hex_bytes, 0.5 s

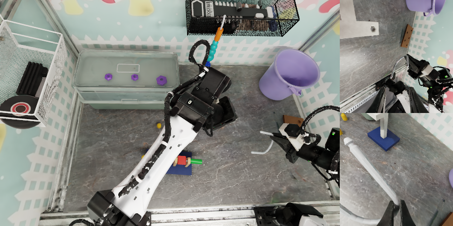R 436 586 170, -45 65 62, 67 -22 71, 7. L 222 482 197, 76 64 10, 62 -76 16, 29. Camera 750, 6 91 40, 100 -7 0

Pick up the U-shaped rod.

A5B7987FE73CA9F7E1FFF7487CA87473F59C65DB33
